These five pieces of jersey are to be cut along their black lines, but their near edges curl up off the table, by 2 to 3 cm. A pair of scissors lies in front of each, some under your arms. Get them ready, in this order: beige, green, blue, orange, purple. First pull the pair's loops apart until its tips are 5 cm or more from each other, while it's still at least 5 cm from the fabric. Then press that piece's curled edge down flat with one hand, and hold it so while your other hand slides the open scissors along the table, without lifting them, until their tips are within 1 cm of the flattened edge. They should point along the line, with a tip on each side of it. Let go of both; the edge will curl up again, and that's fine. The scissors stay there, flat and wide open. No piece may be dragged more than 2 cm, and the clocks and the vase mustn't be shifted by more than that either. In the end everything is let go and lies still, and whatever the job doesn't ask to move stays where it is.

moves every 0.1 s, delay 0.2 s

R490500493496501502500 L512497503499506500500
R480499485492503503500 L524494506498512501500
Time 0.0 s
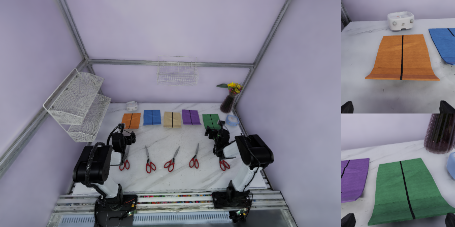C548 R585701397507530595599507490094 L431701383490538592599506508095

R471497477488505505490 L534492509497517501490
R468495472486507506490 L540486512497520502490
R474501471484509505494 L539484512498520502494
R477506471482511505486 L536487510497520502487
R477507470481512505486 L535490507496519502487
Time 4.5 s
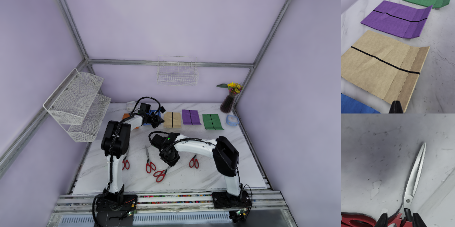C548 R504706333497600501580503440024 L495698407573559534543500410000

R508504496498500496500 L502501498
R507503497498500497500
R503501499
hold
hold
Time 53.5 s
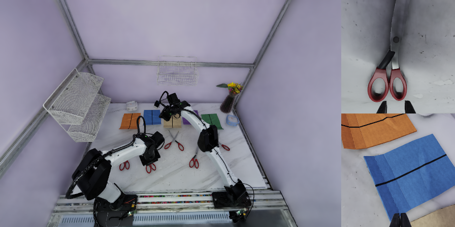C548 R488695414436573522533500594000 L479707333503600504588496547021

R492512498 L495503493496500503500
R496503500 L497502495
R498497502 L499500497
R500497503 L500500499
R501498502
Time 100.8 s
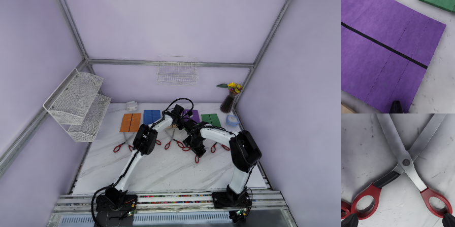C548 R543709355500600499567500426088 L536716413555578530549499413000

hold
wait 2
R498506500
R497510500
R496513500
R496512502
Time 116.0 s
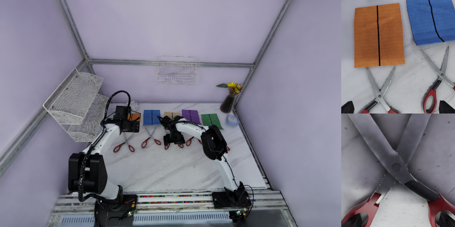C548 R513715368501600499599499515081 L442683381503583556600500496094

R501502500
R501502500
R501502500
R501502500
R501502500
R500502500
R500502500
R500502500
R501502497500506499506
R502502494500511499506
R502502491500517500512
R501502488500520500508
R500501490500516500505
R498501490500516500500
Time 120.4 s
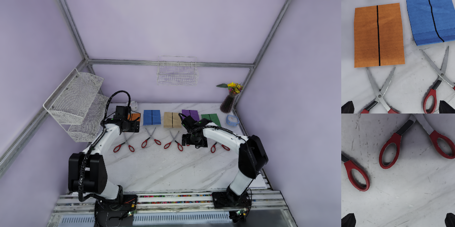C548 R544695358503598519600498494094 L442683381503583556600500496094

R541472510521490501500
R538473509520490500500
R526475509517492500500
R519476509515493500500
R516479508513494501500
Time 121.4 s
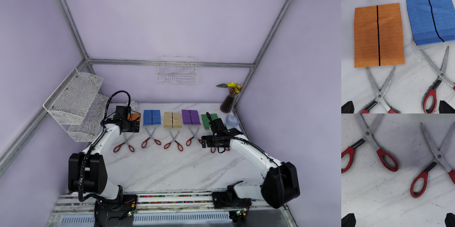C548 R570690359500592539600498505094 L442683381503583556600500496094

R507481505510497502500
R507481505510497502500
R506480505510497502500
R503482505510497502500
R501482505509498502500
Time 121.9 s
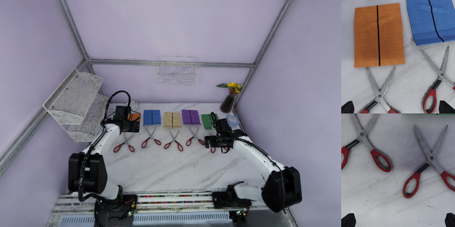C548 R574689359499591540600498507094 L442683381503583556600500496094

R499483506509498502500
R499483506509499502500
R499483506509499502500
R499483506509499502500
R499484505508500502500
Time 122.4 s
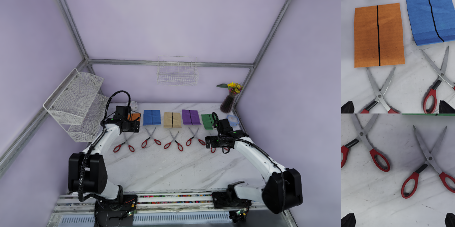C548 R575689359498591541600498508094 L442683381503583556600500496094

R500490504505500501500
R500496502
hold
hold
hold
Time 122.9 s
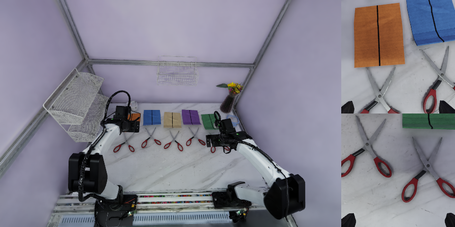C548 R575685360496588548600500509094 L442683381503583556600500496094

hold
hold
hold
hold
hold
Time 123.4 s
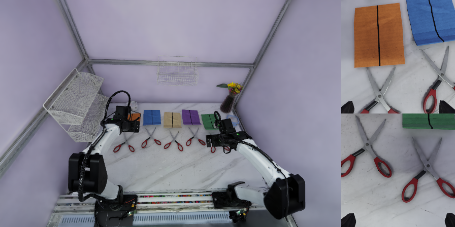C548 R575685360496588548600500509094 L442683381503583556600500496094

hold
hold
hold
hold
hold
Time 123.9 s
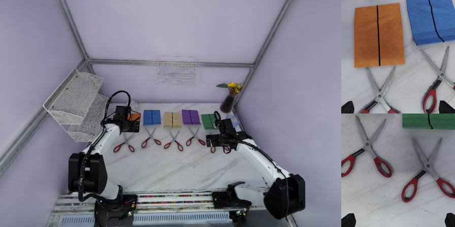C548 R575685360496588548600500509094 L442683381503583556600500496094

done
